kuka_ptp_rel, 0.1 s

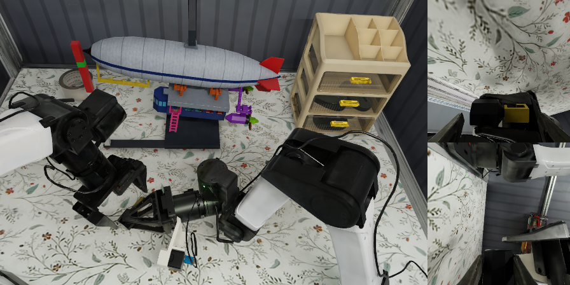R joints 53 118 41 71 -48 -102, 162 124 102, -20 98 -7, -12 5 99, 29. L joints -30 79 60 -65 21 -86, 182 130 124, -11 -36 -93, 82 -56 13, 82. Camera -122 2 696, 63 -6 -78, -4 -100 5

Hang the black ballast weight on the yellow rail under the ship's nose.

R: GRIP(18.0)
L: PTP_REL {A1 -0.35, A2 -0.03, A3 -0.40, A4 0.62, A5 -0.04, A6 -0.39}
L: GRIP(82.7)
